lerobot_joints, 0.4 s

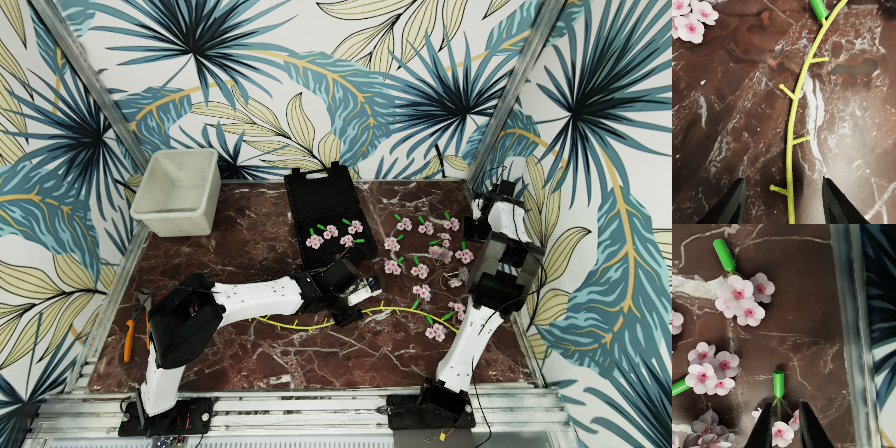R joints -26 126 103 -48 -5 -16, 458 -510 57, 31 -6 -95, -17 -99 1, 20. L joints -60 119 81 -19 6 11, 244 -143 42, 17 -52 -83, -95 -31 0, 55. Camera -99 -74 880, 60 -2 -80, -2 -100 1
{"right_j1.pos": -26.3, "right_j2.pos": 125.8, "right_j3.pos": 103.1, "right_j4.pos": -48.5, "right_j5.pos": -5.2, "right_j6.pos": -15.5, "right_grip.pos": 21, "left_j1.pos": -59.6, "left_j2.pos": 118.6, "left_j3.pos": 80.7, "left_j4.pos": -18.8, "left_j5.pos": 6.1, "left_j6.pos": 10.7, "left_grip.pos": 58}

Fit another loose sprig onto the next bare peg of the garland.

{"right_j1.pos": -26.3, "right_j2.pos": 126.6, "right_j3.pos": 103.2, "right_j4.pos": -49.4, "right_j5.pos": -5.2, "right_j6.pos": -15.7, "right_grip.pos": 21, "left_j1.pos": -59.6, "left_j2.pos": 119.1, "left_j3.pos": 81.1, "left_j4.pos": -19.3, "left_j5.pos": 6.3, "left_j6.pos": 11.1, "left_grip.pos": 59}
